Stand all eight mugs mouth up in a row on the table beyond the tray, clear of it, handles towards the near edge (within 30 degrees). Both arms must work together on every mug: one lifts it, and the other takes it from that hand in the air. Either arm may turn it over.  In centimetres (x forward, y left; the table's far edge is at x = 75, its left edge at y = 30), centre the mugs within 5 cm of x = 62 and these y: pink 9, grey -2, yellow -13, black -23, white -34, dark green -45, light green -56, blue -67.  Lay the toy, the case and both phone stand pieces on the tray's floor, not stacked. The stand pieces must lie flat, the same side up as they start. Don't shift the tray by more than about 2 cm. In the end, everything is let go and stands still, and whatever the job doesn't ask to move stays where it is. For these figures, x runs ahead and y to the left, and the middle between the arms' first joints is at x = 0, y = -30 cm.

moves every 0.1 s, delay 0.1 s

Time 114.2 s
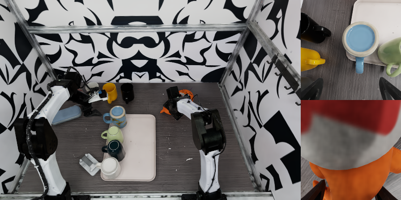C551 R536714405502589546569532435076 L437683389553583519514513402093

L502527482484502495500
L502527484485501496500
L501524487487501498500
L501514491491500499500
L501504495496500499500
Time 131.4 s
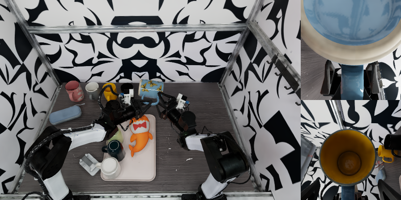C551 R510658387437482575491598517093 L504659379587500550509402484018

R492497523
R491498519
R493500515
R495500513
R496500513
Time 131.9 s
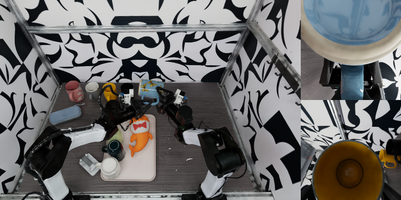C551 R508657394438482576491598516093 L504659379587500550509402484018

R497499513
R498499513
R498499513
R498500510
R498500507
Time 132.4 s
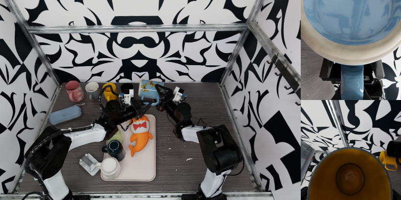C551 R507656397438482577491598516093 L504660379587501550510402485018

R499500504
R499500504
R499500504
R499499504
R499500503
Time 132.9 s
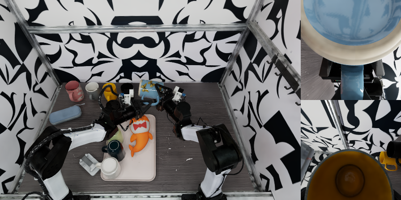C551 R507656398438482577492598516093 L504660379587501550510402485018

R500501502
hold
hold
hold
hold
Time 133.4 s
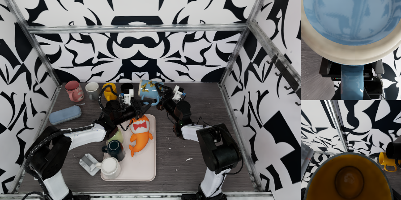C551 R507656398438483577493598516093 L504660379587501550510402485018

R499499500500499500476
R500498501500499500476
R500497501500500500483
R500498501500500500483
R501498501500500500483
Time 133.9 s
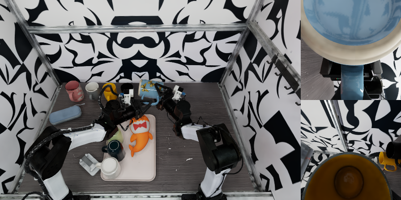C551 R507656398437484576493599515087 L504659380586501550510402485018

R501498500
hold
R501498500
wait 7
L501501499501500500527
L500500499501500500527
R501498500 L500501500500500500522
R501492499504501501490 L500508502
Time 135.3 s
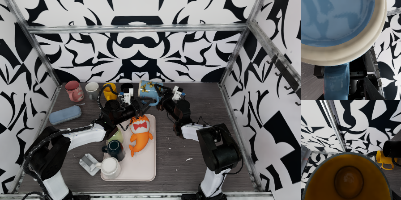C551 R506658399437487576494599512087 L504658379587498549509402482044

R501491499504501501490 L500508502
R501491499504501501490 L500508502
R511491505504501501490 L489508496
R521491511504501501490 L479508490
R532494519503502494490 L469511483500501504500
R538497527501503487490 L461514482502503508500
R526501521500502488490 L472516488501503508500
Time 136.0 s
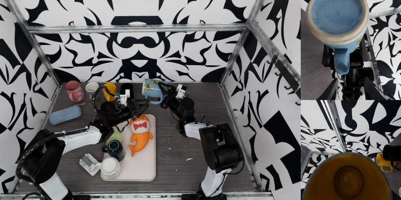C551 R516657404439489578499599513087 L496653375587495549508403477045

R517503517499500485490 L479533491500505515500
R513504514498498482490 L485551492498507521500
R516503517498497478490 L482562492497509526500
R524500520499498476490 L478564492497509528500
R529501522499499475490 L477565490497510529500
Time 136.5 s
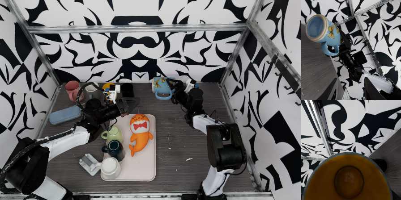C551 R528661413442507581523597508087 L487649374590497544518411459044

R527505521498499474490 L479565488497512529500
R523511520496497474490 L478563487497512529500
R522516519494497474490 L478559487498513528500
R523517519494497475490 L476555486499513526500
R525516519494497475490 L475554484499513526500
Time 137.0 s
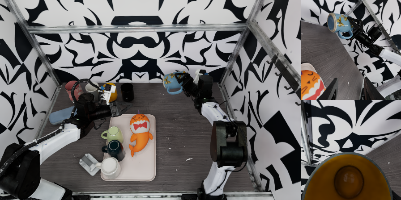C551 R542663422450528582553585503087 L478657373592517537536426443044

R527513519494497474490 L474555482499514525500
R528512519495498474490 L474555481498514524500
R529512518495498474490 L473554479498515523500
R529513517494498474490 L472554477497515523500
R529514517494498475490 L472554475497516522500
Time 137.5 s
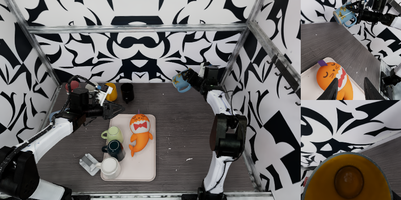C551 R555667432464547580578563498087 L468662372589533532545450426044

R529514517494498475490 L472555474496516522500
R529514516493498475490 L472557473494517521500
R530513515493498475490 L472558472492517521500
R530514514494498474490 L471558472491517521500
R530515513494498474490 L471557470491517520500
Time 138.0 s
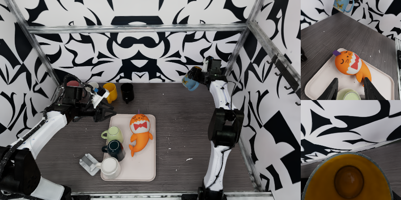C551 R569672440481561577594534495087 L458667371583548526541478412044

R530518512494498475490 L471556470490517520500
R530520512494498475490 L471555469490518520500
R524526506495499479490 L471554468489518520500
R517529501496499484490 L471553467488518519500
R508532494498499490490 L472553466488519519500
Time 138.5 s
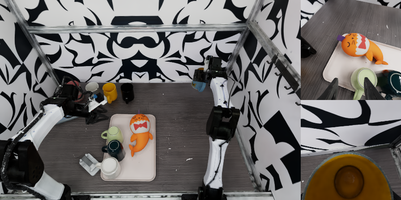C551 R580681444500570571600505495087 L448675370574564521527501404044

R502532493500499495490 L474552465486518518500
R498516496503499498490 L481546465484514513500
R497493500508499499490 L482544465483513512500
R498478506512500499490 L483542466483512512500
R497482501510500499490 L483542467482512511500
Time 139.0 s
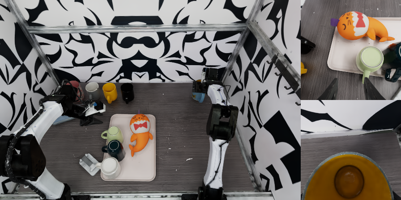C551 R581700440502575567600500497087 L441682369565574516508514401044

R497485499508500500490 L486539467480509509500
R496488498506500500490 L489535466479506507500
R496491497505500501490 L492532466478504505500
R496493496504500501490 L493530466477503504500
R496496494 L494530466476503503500
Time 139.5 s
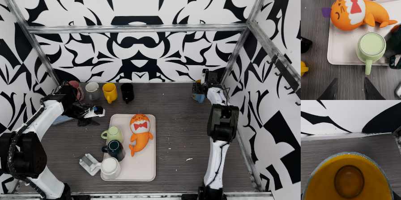C551 R581700440503571571600499497087 L438685370559579515498520402044

R496498494 L494530466476502503500
R496501493 L494530465476502503500
R496501493 L495529465476500502500
R496501494 L496528465475500502500
R496501494 L496528465475499501500
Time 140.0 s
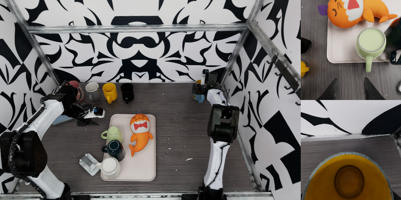C551 R581700440503569573600499497087 L437686370557581514494521402044

R496501494 L497528465475499501500
R496501494 L497527465474499500500
R496501494 L498524466476499500500
R496501494 L498517468480499500500
R496501494498500502490 L500509472485499500500
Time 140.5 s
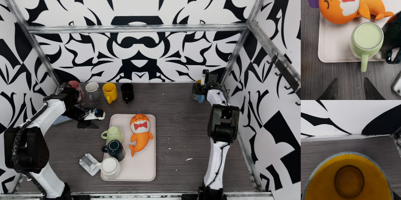C551 R581700440503568573600499497087 L436692367557582505495509401044

R496501495498500502490 L500504477488499500500
R497501496 L500501483491499500500
R497501497 L500500488494500500500
R497501497 L500500492496500500500
R497501498 L500500496
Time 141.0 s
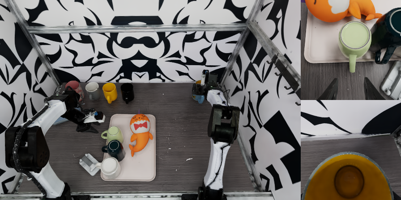C551 R581700439503569573600499496087 L436693362557582498495501400044

R497501498
R498501499
hold
hold
hold
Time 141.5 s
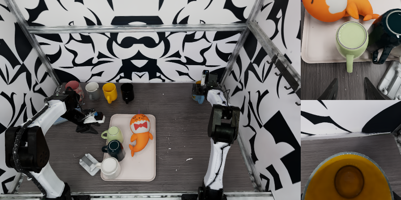C551 R581700438503569572600500496087 L436693361557582497495499400044

R498501500499500500514 L502506501
R499501500499500500507 L503512501501501500500
R499489495499500500506 L506523501501502500500
R502477492 L508530504501504500500
R501464488 L508531506502504500500
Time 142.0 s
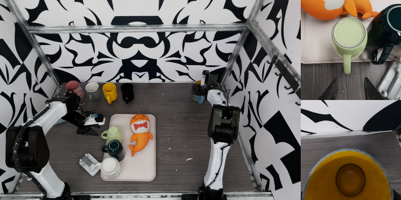C551 R580699437501571571600501497093 L436698360557582495495497400044

R502460487 L509527506502504500500
R501467488 L508519506504504500500
R502479489 L507514507504503500500
R503491492 L506512506504503500500
R503494494 L506511504503503500500
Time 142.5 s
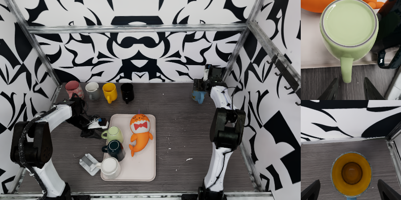C551 R579684432501569572600501497093 L438706360556582493492497400044

R504493496 L505510503502503500500
R504489497 L505509503502503500500
R505485499 L505508503502503500500
R505484500 L505508502502503500500
R505484500 L505508501502503500500
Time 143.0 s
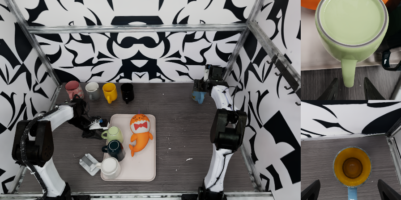C551 R579682430501571570600502497093 L438708361556582493492498400044

R506485500 L505508501502503500500
R506488501 L505507501501503500500
R506491503 L504505502501503500500
R506493504 L504504502501503500500
R506494504 L504502502502503500500
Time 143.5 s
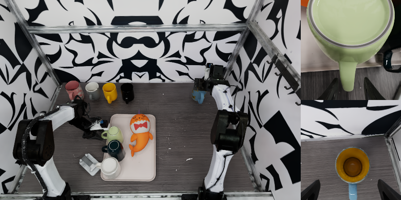C551 R578680429500571570600502497093 L439710360556582493491497400044

R507494504 L504501502502502500500
R506494505502501498500 L504501502502502500500
R506496504 L503501502
R505499503 L502501502
R504502502
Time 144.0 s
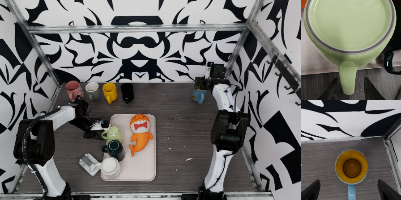C551 R579678429501570572600502497093 L439710361556582493490498401044

R503503502
R502503502
R501504501
R501504501
R501504501
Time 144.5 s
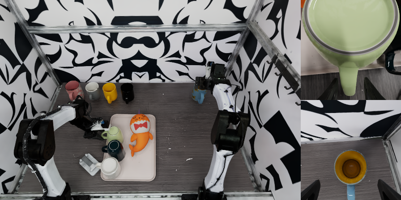C551 R580677429502570572600501497093 L440710361556582493489499401044

R500504501
R500504501
R500504501
R500504501
R500504501
R500504500
R500504500
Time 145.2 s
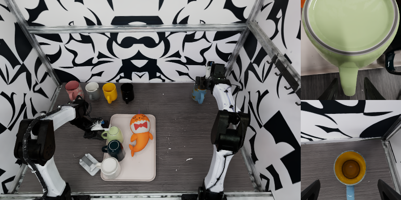C551 R580677430502569572600501497093 L440710361556582493489499401044

R496504498500500503500 L500499500501500500460
R492503495501500506500 L500499500501500500460
R486501490502500510500 L500500500500500500477
R480497485503500515500 L499500500500500500488
R475484483506500517500 L500490503500500500488
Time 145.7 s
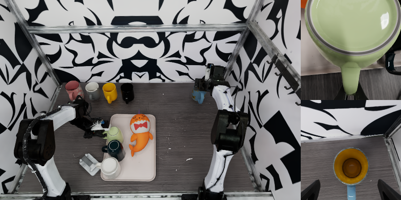C551 R578684428499571570600505496093 L440710361556582493489499401013

R472471484509500519500 L500480507500500500488
R471465486511500519500 L500469511
R471467486511500520500 L501460512
R470473485509500520500 L503455509499499496490
R469477485508499521500 L505454505497499495490
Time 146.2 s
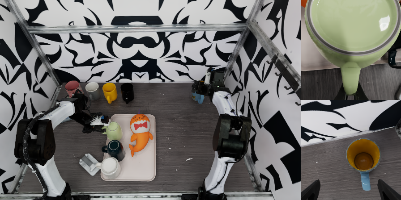C551 R572680422488565575597525494093 L439701367553585496489502401013

R467477485508498521500 L512456502494493491490
R466476484508498521500 L518458500492487487490
R466474484508498520500 L525462498489482482490
R466473484509498520500 L531459499489480478490
R467473484509497520500 L536454502491479476490
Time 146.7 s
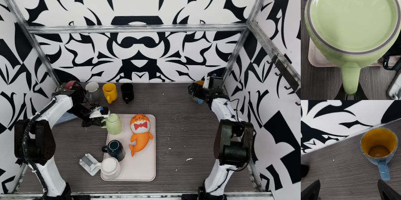C551 R564678416477557579589545494093 L441693369557582496502493400013

R468474483508497521500 L538450504492478475490
R468474483508497521500 L539448505493478474490
R467474483508497521500 L539449505492478473490
R467474482508496520500 L540451507492479473490
R467474483508496520500 L540451509492480473490
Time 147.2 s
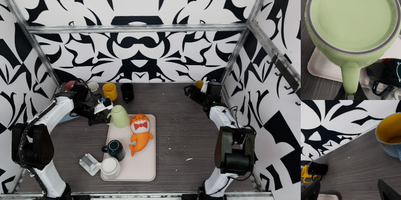C551 R555675410466547581577563496093 L451686370570571504528477407013

R468474482508496520500 L541450510492481473490
R469475482507496520500 L540448511493482473490
R469475481507496520500 L540446512493483472490
R470474481507496520500 L540445513494484472490
R470474480507495520500 L539444514495485472490
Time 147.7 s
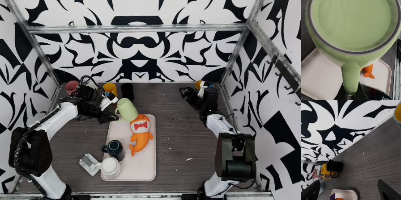C551 R546673404456535583562578500093 L464681372579560512546454424013

R470474480508495520500 L539442514496486472490
R471474480508495520500 L538441514497487472490
R471474480507495520500 L537439514498487472490
R472473480507495520500 L536438513499487472490
R472473479507495520500 L535437513500487472490
